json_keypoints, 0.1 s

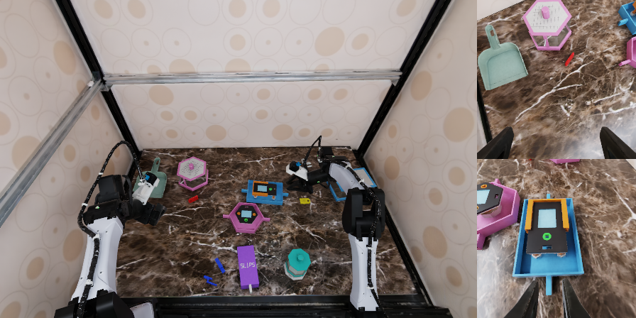R 501 -161 73, 9 79 -61, 99 -12 -1, 25. L 320 344 198, 61 -21 -77, -40 -91 -7, 86. Camera -109 38 907, 67 2 -74, 2 -100 -1
{"right": {"points": [490.5, -256.0, 145.7, 479.3, -158.6, 73.0, 523.6, -163.9, 72.7]}, "left": {"points": [247.4, 368.4, 290.2, 299.2, 295.4, 194.4, 341.3, 392.1, 201.7]}}

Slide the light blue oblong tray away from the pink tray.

{"right": {"points": [488.6, -261.9, 142.9, 473.7, -172.1, 61.4, 519.4, -177.2, 60.5]}, "left": {"points": [247.6, 368.5, 290.1, 299.3, 295.5, 194.2, 341.4, 392.2, 201.6]}}
